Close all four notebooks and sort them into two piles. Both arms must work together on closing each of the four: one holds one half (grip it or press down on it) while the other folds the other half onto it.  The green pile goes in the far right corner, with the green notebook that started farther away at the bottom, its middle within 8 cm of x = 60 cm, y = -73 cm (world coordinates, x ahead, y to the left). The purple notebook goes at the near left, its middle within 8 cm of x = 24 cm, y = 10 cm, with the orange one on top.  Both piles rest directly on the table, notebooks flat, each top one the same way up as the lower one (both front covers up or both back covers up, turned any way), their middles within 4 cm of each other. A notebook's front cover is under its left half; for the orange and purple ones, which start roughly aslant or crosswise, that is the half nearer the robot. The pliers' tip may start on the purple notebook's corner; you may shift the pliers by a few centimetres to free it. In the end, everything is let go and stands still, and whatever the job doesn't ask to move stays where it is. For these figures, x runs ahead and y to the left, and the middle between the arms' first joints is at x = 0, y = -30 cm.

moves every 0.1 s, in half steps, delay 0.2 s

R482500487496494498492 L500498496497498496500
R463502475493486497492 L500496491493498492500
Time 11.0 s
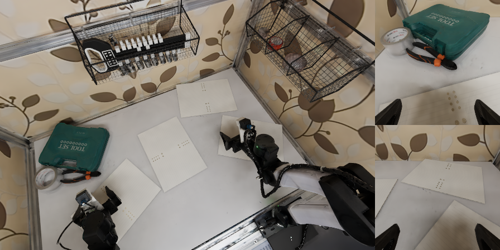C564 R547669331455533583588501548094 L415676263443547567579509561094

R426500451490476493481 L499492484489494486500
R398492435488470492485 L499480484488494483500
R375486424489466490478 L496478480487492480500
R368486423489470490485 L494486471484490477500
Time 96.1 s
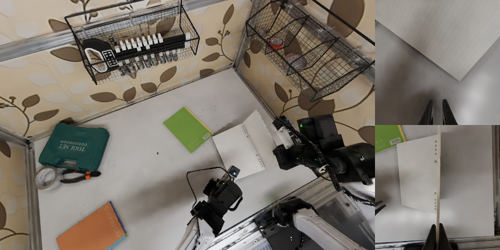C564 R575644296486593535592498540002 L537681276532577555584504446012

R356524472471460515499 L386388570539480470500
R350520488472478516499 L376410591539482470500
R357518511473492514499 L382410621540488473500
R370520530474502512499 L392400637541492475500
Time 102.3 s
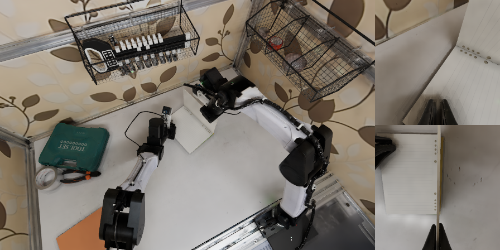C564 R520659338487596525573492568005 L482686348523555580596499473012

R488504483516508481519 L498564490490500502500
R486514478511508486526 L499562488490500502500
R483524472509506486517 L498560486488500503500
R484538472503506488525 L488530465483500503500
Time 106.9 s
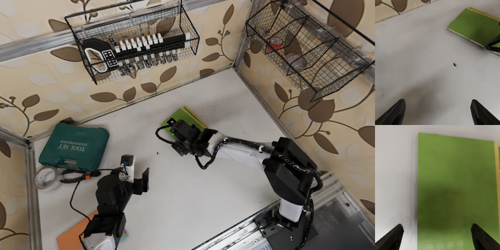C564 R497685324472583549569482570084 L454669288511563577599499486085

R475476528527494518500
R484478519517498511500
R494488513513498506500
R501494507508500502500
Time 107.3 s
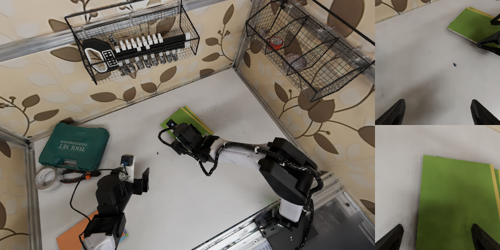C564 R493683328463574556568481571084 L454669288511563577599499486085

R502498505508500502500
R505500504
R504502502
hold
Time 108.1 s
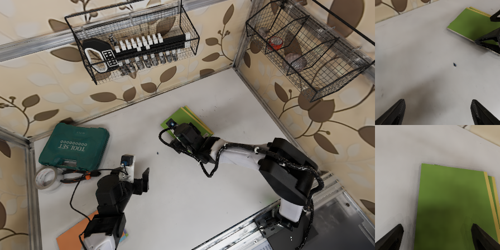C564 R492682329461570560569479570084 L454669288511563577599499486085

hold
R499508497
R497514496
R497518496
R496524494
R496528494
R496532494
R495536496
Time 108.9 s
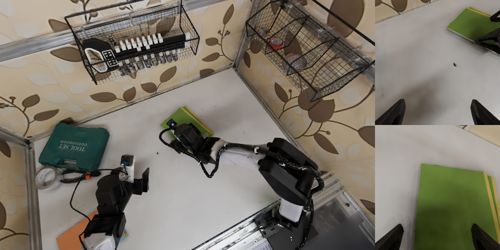C564 R493682329461569560569479569084 L454669288511563577599499486085

R497540496
R498546495495500496500
R501554494495500493500
R502558492495500493500
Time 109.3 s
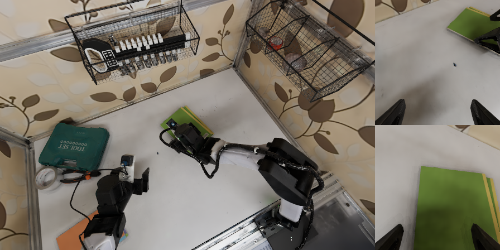C564 R492682330460568561569479569084 L454669288511563577599499486085

R502558492495500493500
R502554492495500493500
R501552494495500493500
R502552492494500495500
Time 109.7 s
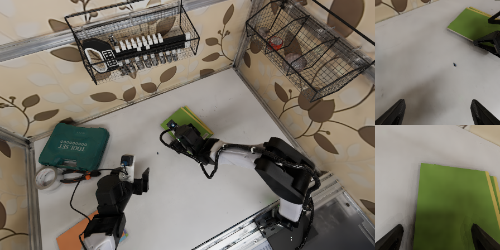C564 R492685330460568561569479569084 L454669288511563577599499486085

R502554492495500496500
R502556492495498496500
R502556492494498495500
R499550493495500493500
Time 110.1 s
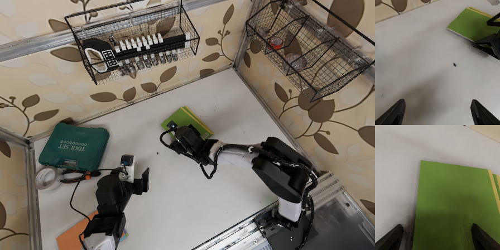C564 R492686330460568561569479569084 L454669288511563577599499486085

R500544491494498495500
R500544491495498493500
R502544492495500493500
R502544492495500493500
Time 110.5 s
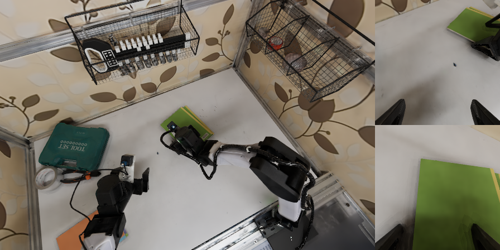C564 R492687330460568562569479569084 L454669288511563577599499486085

R503544490493500492500
R505544489493498492500
R509542486492498489500
R500500500500500500500
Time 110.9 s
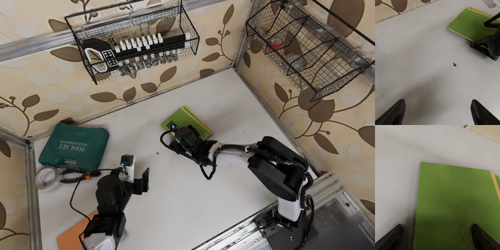C564 R491687331458566563570479568084 L454669288511563577599499486085

R500500500
R503498499
hold
R506504501495498491500
R513510502490498484500
R521510508490498484500
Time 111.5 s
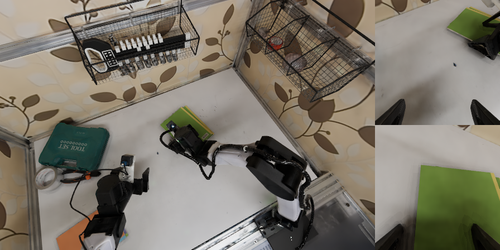C564 R490687331458565563571480568084 L454669288511563577599499486085

R532512511493498488500
R543512516494496490500
R554510526495496491500
R563510530496496489500
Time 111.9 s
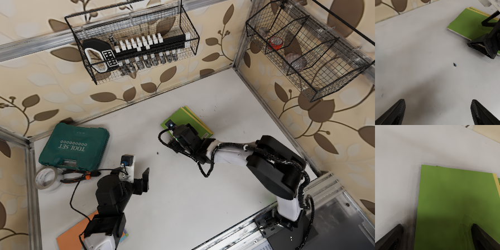C564 R490687332459568561569480569084 L454669288511563577599499486085

R567510530497496488500
R569510527497496488500
R572510526497496488500
R576510528498496486500
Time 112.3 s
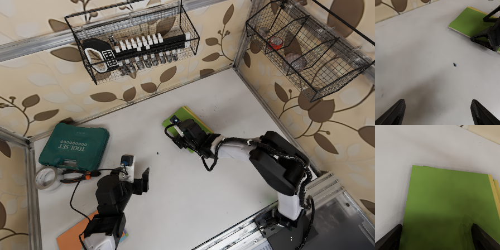C564 R494688337457567560568481571084 L454669288511563577599499486085

R576510530498496486500
R576510530498498486500
R577510528498498486500
R576510528498498486500
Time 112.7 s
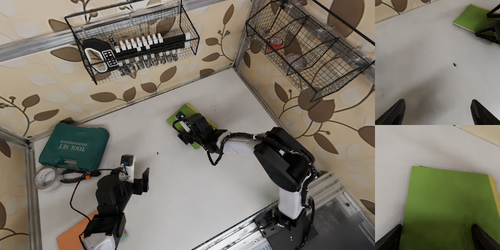C564 R500688342455567559566482572085 L454669288511563577599499486085

R576512528498498486500
R576512528498498486500
R575512529498500486500
R575512529496500485500
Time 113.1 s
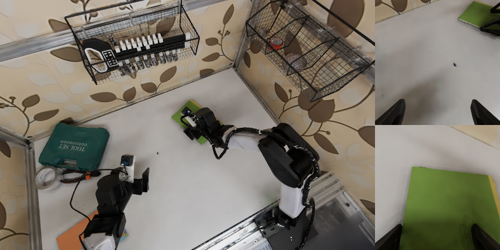C564 R506687348453567558565481574085 L454669288511563577599499486085

R573514529495500487500
R572514530495500487500
R571512532497500488500
R564512529497500488500
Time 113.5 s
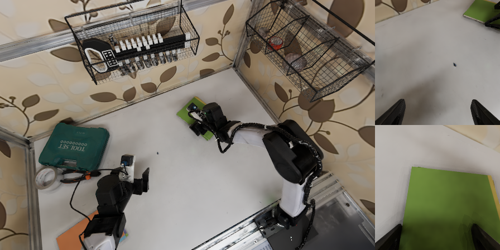C564 R512687353453567558564481574085 L454669288511563577599499486085

R555512524497500488500
R540512515497500488500
R531512509497502488500
R527512504496502489500
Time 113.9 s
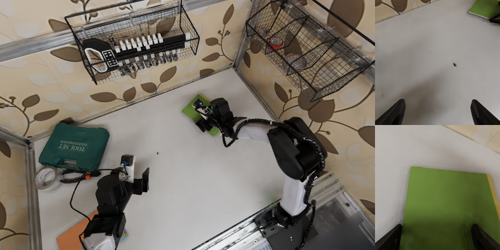C564 R518687357453567557564481575085 L454669288511563577599499486085

R527512504498504490500
R527512504498504490500
R528512502498504490500
R528512502498504490500
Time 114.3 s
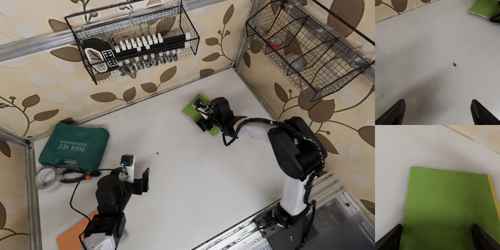C564 R518687357453568557563480575085 L454669288511563577599499486085

R528512502497504492500
R521504497497504492500
R518496491497504492500
R510478480497504492500
R501460470497504492500
R486440455497504492500
R470424443
R489412426502512505500
R518398417504524515500
R553386408504544524500
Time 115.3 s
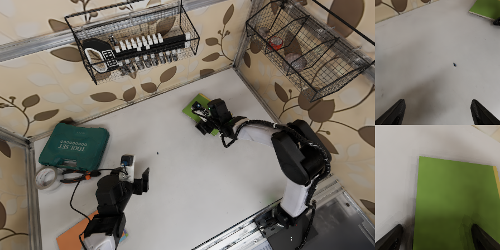C564 R518686348461575553561479576085 L454669288511563577599499486085

R565376411505558531500
R561378412506566534500
R558388412505570536500
R554406426503568535500
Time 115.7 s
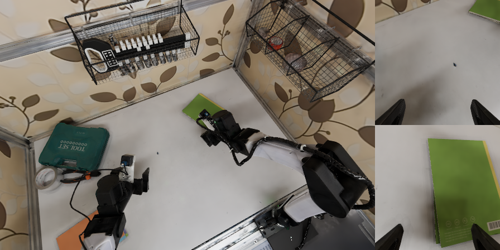C564 R527677333469576557574482564085 L454669288511563577599499486085

R554424435500566533500
R544440455499558529500
R534450466501548525500
R520458481505534522500
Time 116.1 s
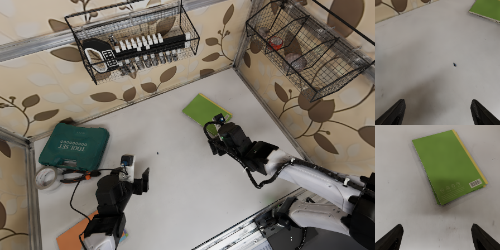C564 R536666319481575564592491537085 L454669288511563577599499486085

R508460493508522520500
R499460502511514519500
R492458503511508519500
R489458504511506519500
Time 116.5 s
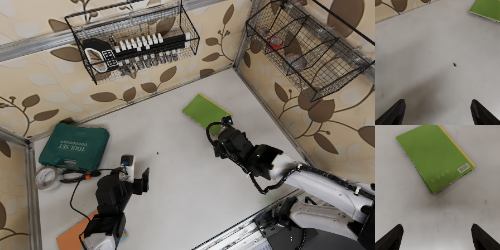C564 R540667317489576564596493526085 L454669288511563577599499486085

R487458505512504517500
R488460506512502517500
R490472506510502511500
R492484507505500507500
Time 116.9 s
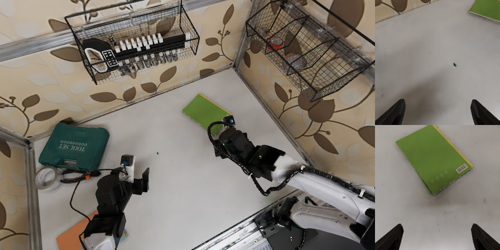C564 R540664316487575565597496524085 L454669288511563577599499486085

R494494504
R496498503
hold
hold
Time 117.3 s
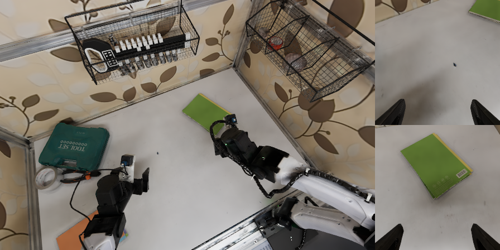C564 R539661317485572568597499523085 L454669288511563577599499486085

hold
hold
R486512520500488496500
R475522539502476492500
R449534582504460487500
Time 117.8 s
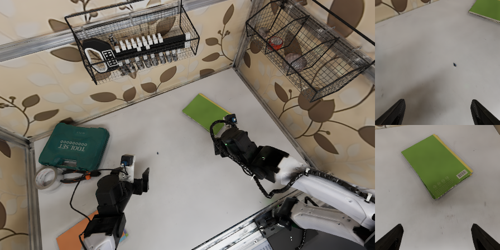C564 R539661317485572568597499523085 L454669288511563577599499486085

R428538616506446483500
R408532640512434484500
R396526645517426488500
R409534618520428490500
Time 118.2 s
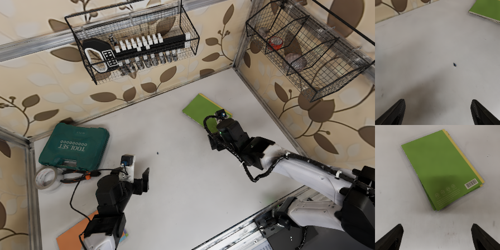C564 R534670329481575563592491538085 L454669288511563577599499486085

R425548590520430490500
R447546554517440493500
R460536536514450494500
R470510525512466499500
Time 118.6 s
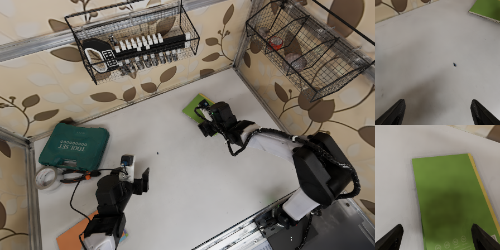C564 R523680347466573559574482565085 L454669288511563577599499486085

R474494521510478503500
R481490515507486503500
R488494512505492503500
R491500509501494503500
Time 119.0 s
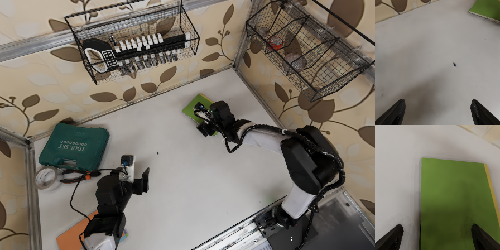C564 R520682349460571558565478573085 L454669288511563577599499486085

R493502510
R494502508
R497502505
hold
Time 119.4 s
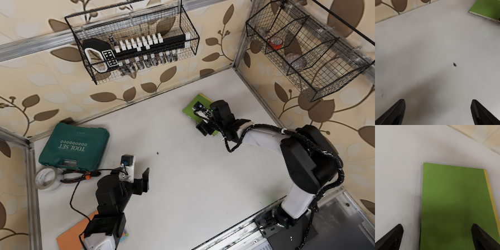C564 R519681350458571557564478574085 L454669288511563577599499486085

hold
hold
hold
hold
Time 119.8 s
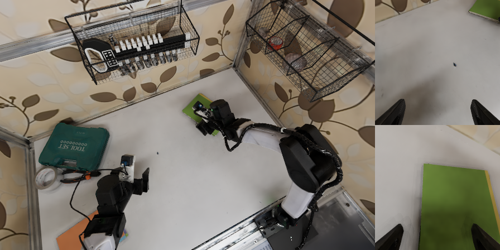C564 R519682350457571557563478574085 L454669288511563577599499486085

R502508501
R504512502
R504518502
R504520502
R504520500
R505522498
R505520498
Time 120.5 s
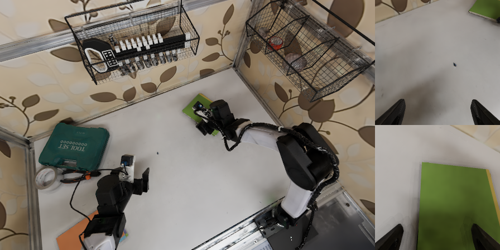C564 R519684351458570557564478574085 L454669288511563577599499486085

R505524494
R504526491
R505526489
R506528487
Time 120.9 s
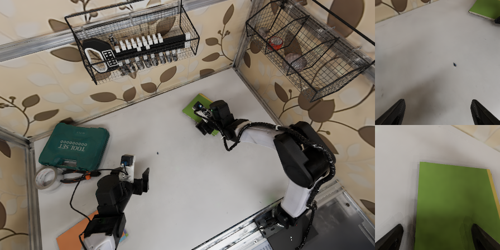C564 R519685352457570558564478574085 L454669288511563577599499486085

R507530486
R507532486
R509532486
R509532486
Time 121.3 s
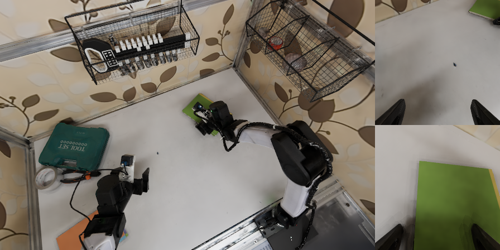C564 R519687352457569558564478574085 L454669288511563577599499486085

R511536483
R511540481495500496500
R514546480494500495500
R500500500500500500500
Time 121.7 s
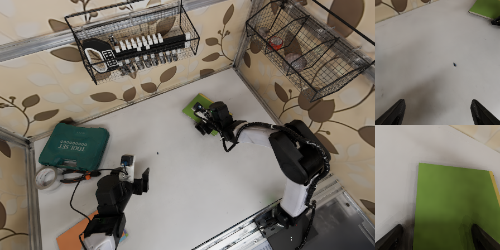C564 R518687353455567560564477573085 L454669288511563577599499486085

R500500500500500500500
hold
R502502496
R502502496
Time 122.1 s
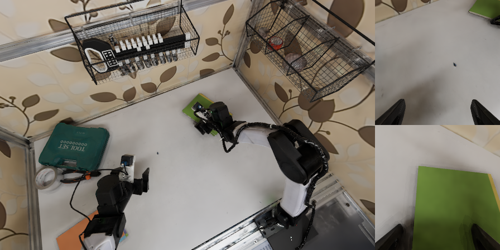C564 R517687354455565560564477573085 L454669288511563577599499486085

R507510495492496494500
R511518492487494489500
R517520497487494489500
R522524500488496492500
R530526506490496493500
R535522515492496494500
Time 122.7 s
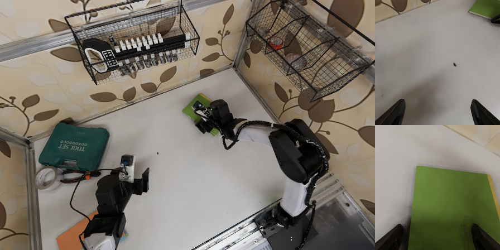C564 R518687355455568558563477575085 L454669288511563577599499486085

R541522520494496495500
R546522524494498495500
R549522528495500493500
R548522530495500493500
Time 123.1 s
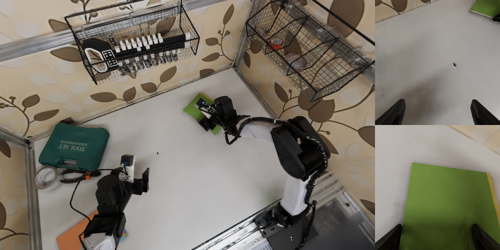C564 R523687359453568556561479577085 L454669288511563577599499486085

R546522529495500493500
R547524527493502492500
R541522520493502492500
R535520515493502492500
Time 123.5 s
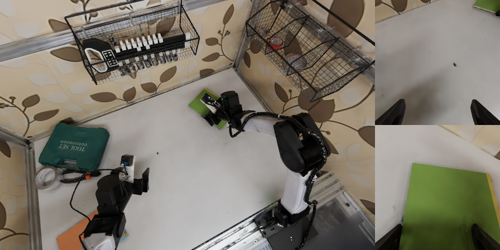C564 R529687366453567557561478576085 L454669288511563577599499486085

R526522501492500494500
R518520495492500494500
R513522491492500494500
R511520492492502494500
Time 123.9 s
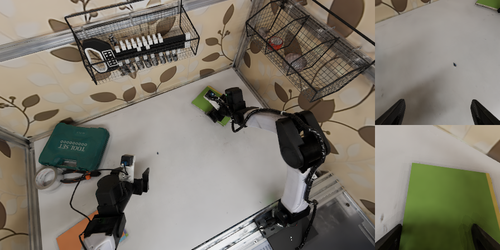C564 R532687369454568557561478576085 L454669288511563577599499486085

R511522492492502494500
R511520492494502495500
R511520490494502495500
R511520492494502495500
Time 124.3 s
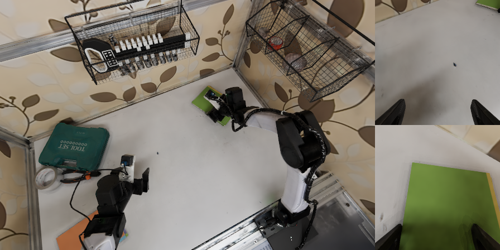C564 R532687369454568557561478576085 L454669288511563577599499486085

R509520491494502495500
R509520491494502495500
R509518491495500496500
R509518491495500496500
R507518490495500496500
R507518490495500496500
R508516484495500496500
R510512478495500496500
R512520479495500496500
R516526481495500496500
R524526496494504495500
R532526507492508494500
R540526519492510494500
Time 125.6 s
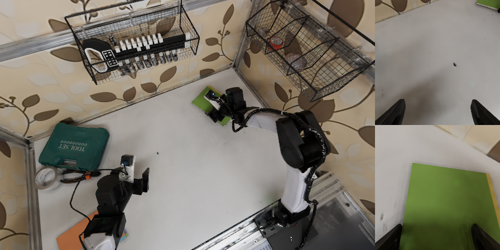C564 R532687369453567557561478576085 L454669288511563577599499486085

R545526531494514495500
R549526537495518493500
R548526539495520491500
R548526539495522491500
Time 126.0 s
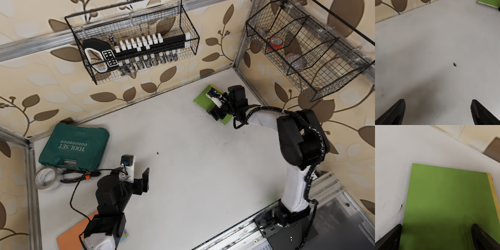C564 R534687373453567557563480575085 L454669288511563577599499486085

R546526538495524491500
R548526539495526493500
R548526539493526492500
R544522533493526492500
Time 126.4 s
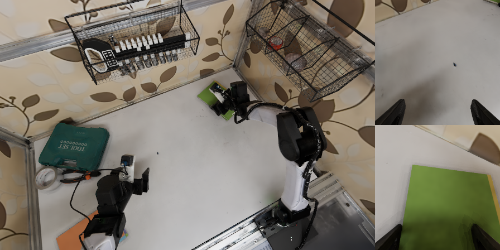C564 R538687380457567560568480571085 L454669288511563577599499486085

R541520524493524492500
R532520511495518493500
R526520506495514493500
R525520503496512494500
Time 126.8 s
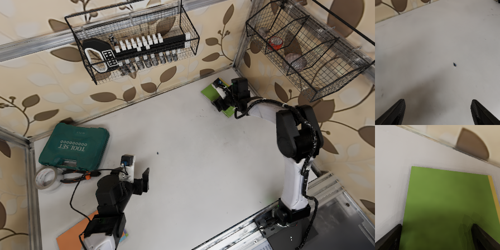C564 R542687385462568563573480566085 L454669288511563577599499486085

R525520503496512494500
R525520503496512494500
R523520502496512494500
R525520503496512494500
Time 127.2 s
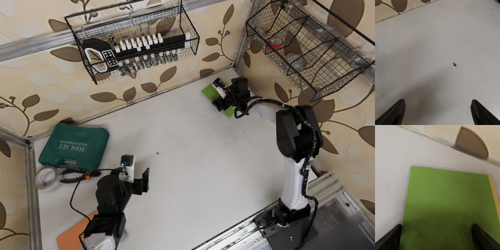C564 R542687385463569562573480565085 L454669288511563577599499486085

R525520503496512494500
R519512498496512494500
R512504494496512494500
R501486485496512494500
R489468477497512492500
R473450465499510493500
R460434454498508495500
R469420425500516504500
